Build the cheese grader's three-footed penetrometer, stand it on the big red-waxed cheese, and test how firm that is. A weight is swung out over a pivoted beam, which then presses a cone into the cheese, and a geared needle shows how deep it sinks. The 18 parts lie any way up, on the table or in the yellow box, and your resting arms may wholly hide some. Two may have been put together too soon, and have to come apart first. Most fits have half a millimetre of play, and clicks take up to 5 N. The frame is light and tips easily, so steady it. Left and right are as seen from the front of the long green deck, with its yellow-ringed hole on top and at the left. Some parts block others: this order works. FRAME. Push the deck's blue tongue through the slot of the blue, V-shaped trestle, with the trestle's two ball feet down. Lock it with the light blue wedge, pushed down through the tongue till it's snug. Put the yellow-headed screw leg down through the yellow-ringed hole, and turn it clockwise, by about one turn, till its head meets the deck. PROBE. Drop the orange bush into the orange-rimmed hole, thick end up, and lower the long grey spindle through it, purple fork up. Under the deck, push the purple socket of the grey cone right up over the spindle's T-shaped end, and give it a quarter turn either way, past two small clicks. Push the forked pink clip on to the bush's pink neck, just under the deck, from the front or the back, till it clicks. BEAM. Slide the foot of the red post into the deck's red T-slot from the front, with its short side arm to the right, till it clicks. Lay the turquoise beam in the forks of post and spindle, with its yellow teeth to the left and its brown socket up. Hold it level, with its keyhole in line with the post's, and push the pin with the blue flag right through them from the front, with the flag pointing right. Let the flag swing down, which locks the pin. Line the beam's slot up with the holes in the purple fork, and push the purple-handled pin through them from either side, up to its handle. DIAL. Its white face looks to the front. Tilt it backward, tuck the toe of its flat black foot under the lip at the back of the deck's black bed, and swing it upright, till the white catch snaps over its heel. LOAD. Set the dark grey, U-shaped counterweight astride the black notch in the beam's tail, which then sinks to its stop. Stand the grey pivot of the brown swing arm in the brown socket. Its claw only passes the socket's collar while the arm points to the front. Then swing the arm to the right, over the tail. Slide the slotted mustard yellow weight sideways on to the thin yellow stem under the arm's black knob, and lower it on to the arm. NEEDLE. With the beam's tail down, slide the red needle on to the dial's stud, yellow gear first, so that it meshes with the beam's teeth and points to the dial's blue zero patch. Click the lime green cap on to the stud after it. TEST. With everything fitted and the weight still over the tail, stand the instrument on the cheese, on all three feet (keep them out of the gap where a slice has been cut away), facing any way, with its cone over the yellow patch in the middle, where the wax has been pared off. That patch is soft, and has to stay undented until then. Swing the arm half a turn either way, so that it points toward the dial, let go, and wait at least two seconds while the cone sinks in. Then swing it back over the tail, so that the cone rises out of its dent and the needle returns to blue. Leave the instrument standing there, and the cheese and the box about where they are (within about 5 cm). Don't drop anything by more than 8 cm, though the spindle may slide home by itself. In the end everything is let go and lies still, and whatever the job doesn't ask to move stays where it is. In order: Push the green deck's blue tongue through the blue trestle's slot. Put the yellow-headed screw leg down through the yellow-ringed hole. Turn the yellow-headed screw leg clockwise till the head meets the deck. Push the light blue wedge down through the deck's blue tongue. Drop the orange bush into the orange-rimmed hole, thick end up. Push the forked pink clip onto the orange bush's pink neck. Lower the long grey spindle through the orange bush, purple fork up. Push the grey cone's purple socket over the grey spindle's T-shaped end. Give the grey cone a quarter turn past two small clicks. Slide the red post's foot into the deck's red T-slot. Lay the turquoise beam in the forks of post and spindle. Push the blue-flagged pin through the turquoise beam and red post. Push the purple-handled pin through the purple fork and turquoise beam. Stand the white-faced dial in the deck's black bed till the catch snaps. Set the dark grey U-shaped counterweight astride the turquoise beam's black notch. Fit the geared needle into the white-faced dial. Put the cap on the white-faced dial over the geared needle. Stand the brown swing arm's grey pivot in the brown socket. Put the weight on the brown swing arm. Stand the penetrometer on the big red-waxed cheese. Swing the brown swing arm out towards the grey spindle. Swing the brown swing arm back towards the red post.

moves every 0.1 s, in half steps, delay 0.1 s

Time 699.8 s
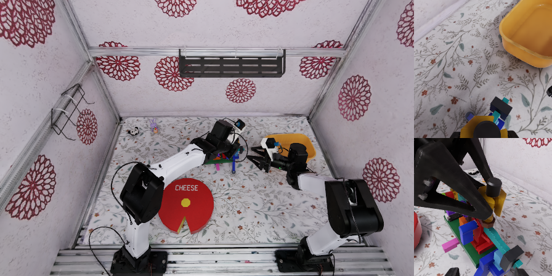C551 R547681377414517548548499588042 L532677387554560558568510427031

L500516502
L495522503
L493522504
L491524504
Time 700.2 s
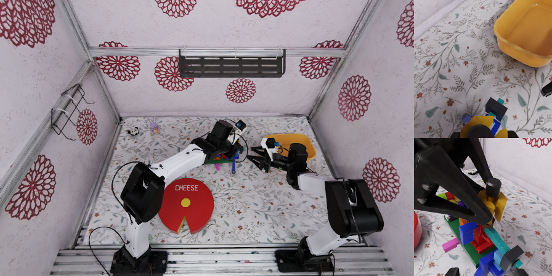C551 R547681377414517548548499588042 L533678386556560557566509425031

L491524504
L491520502
L493518503
L492516500
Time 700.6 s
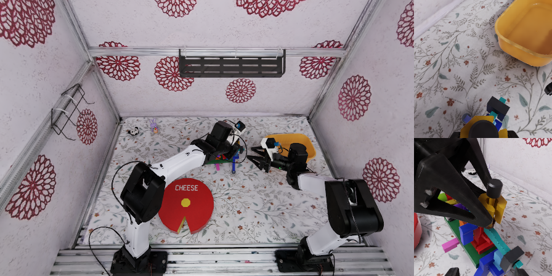C551 R547681377414517548548499588042 L533679387556560557566510425031

L492516500
L492516500
L492516500
L494516499
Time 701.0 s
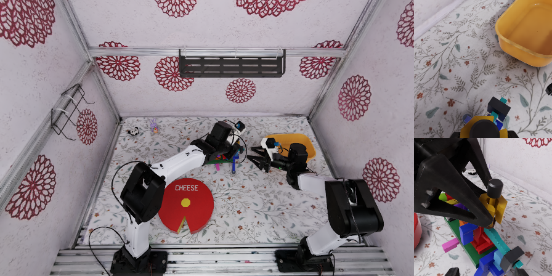C551 R547681377414517548548499588042 L533679387556560557566510425031

L497514497
L498506500
hold
hold
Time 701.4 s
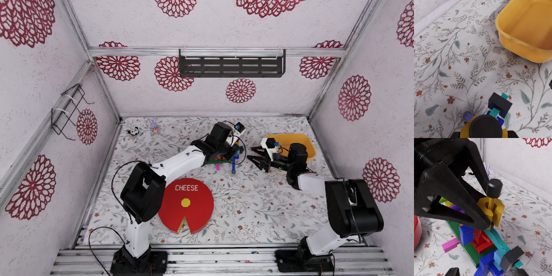C551 R547681377414517548548499588042 L532681387556561557565510425031

hold
L500502500500498500516
L498502500500498500516
L498502500500498500512
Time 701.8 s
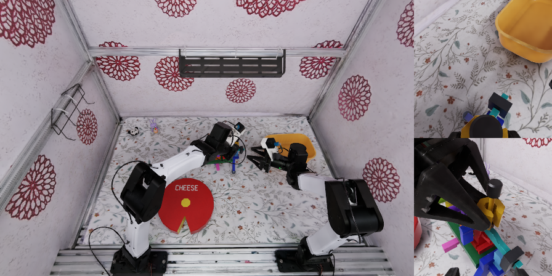C551 R547681377414517548548499588042 L532681387556560557565511425039

hold
L498504500
L498504500
L498504500
L498504500
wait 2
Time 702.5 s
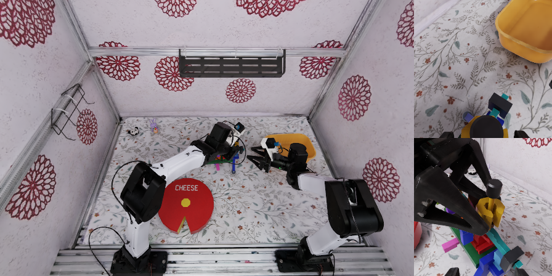C551 R547681377414517548548499588042 L532681387556560557565511425045

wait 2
L497494493
R498500500 L495490487
L487480478
L480468473
L473460467
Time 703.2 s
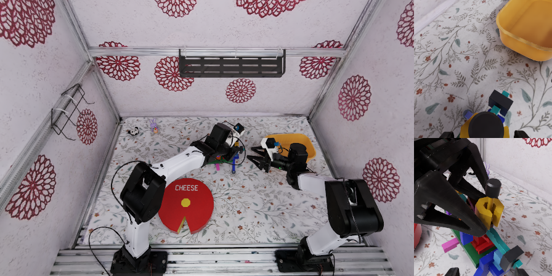C551 R547681377414517548548499587042 L531682386555561557566511425045

L471454465
L471450467500502498500
L471452467
R516494465494504499500 L448456465499502504500
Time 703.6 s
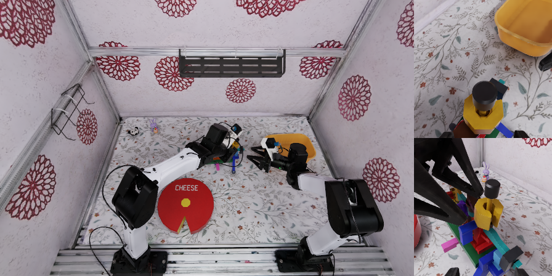C551 R547681377414517548549499587042 L528678382555561557566511425045

R533490430490508498500 L424464464496502509500
R532492390473526494500 L389466456490500516500
R524498372457542490500 L367464446489502522500
R489522399442562485500 L351468433484504523500
